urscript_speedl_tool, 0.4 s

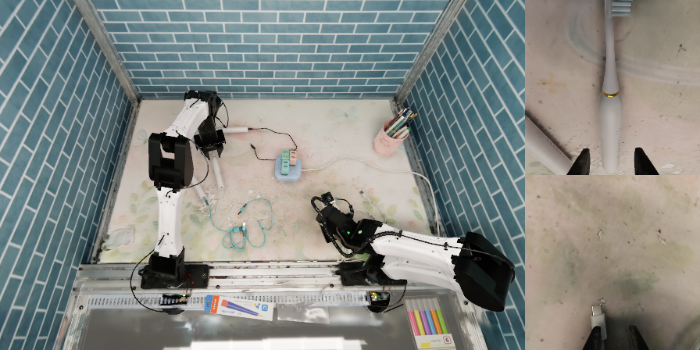R 239 909 334, -4 82 58, 93 -18 32, 21. L -167 866 565, 6 99 -16, 96 -1 28, 34. Camera 930, 1 87 49, 100 -1 0

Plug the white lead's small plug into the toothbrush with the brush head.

speedl(in_tool([0.001, 0.000, 0.000, -0.01, 0.00, 0.01]), a=5) # right
rq_move(196) # right
speedl(in_tool([0.000, 0.000, 0.002, 0.00, 0.00, 0.00]), a=5) # left
rq_move(161) # left
